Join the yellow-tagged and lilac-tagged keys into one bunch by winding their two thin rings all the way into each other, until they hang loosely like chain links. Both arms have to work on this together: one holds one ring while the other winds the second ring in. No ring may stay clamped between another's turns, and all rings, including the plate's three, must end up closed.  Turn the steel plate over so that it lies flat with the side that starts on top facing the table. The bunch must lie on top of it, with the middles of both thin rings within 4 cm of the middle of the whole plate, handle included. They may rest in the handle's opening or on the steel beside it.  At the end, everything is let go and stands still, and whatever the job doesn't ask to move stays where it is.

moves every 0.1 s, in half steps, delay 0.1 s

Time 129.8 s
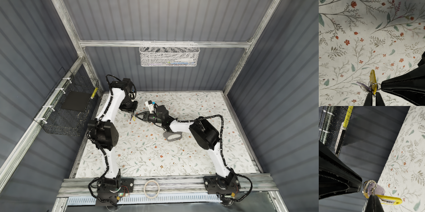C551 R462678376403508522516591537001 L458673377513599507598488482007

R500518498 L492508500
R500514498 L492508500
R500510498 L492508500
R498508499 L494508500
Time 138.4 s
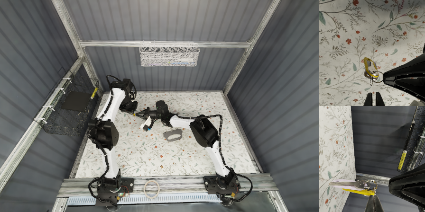C551 R462680378401514509485401492001 L457674377511599505598490482007

L498510507528498497506
L499502521536498495506
L502500532532498496500
L503504538524498496500
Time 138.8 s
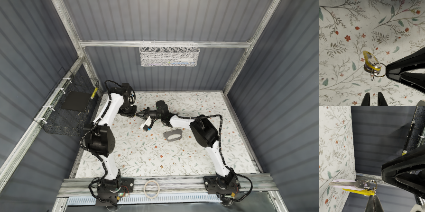C551 R462680378401514509485401492001 L456677373512599511598490482012

L505510538516498498500
L505514530510498499500
L504508524508498498500
L502506518506498499500
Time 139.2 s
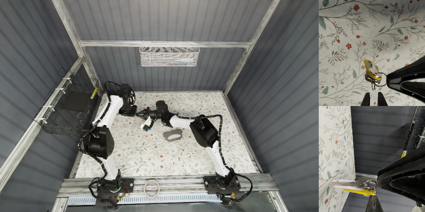C551 R462679378401514509485401492001 L457678375513598518598490481012

R500504502 L504504516
L503504514
L503504514
L503504514
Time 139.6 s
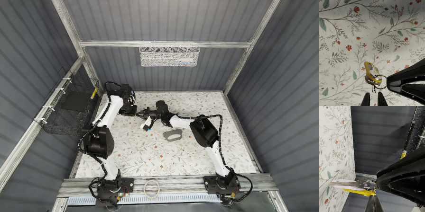C551 R462679378401514509485401492001 L457678376513597519598490481012

L503504512
L502506508
L501506504
L500506502
